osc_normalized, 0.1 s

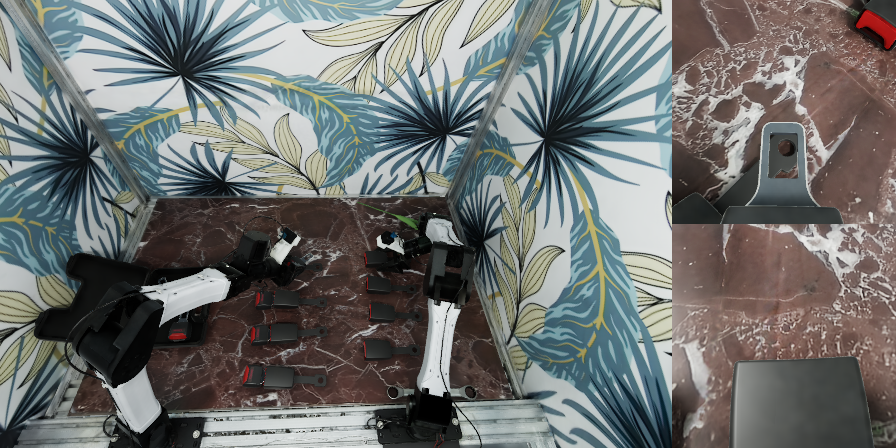R 456 -270 19, 1 82 -57, 100 -1 0, 66. L 399 -1 97, 47 -63 -62, -72 -68 14, 53. Camera -74 -72 894, 61 -6 -79, -4 -100 4

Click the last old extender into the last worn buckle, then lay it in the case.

[-0.002, -0.023, 0.054, 0.000, 0.000, 0.000, -0.43, -0.015, 0.056, 0.005, 0.003, 0.010, 0.080, 0.74]
